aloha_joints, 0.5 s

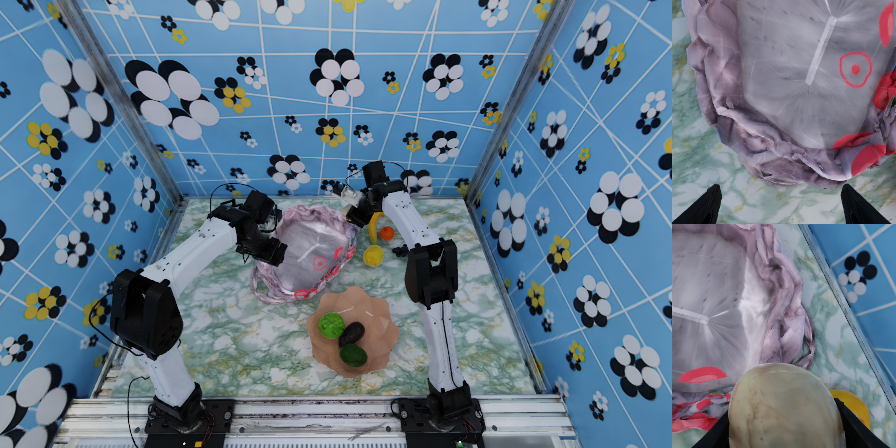R joints 16 135 128 -51 -14 -46, 554 -111 135, 44 37 -82, 85 -47 25, 63. L joints -23 105 91 -59 -1 0, 382 147 144, 27 -11 -96, -38 -93 -1, 85. Camera -116 -48 888, 64 0 -77, 0 -100 0
[-0.394, 1.824, 1.594, -1.025, -0.010, -0.005, 0.91, 0.272, 2.358, 2.240, -0.884, -0.241, -0.801, 0.68]

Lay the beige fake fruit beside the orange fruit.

[-0.394, 1.824, 1.594, -1.025, -0.010, -0.005, 0.92, 0.120, 2.309, 2.169, -0.861, -0.251, -0.816, 0.24]
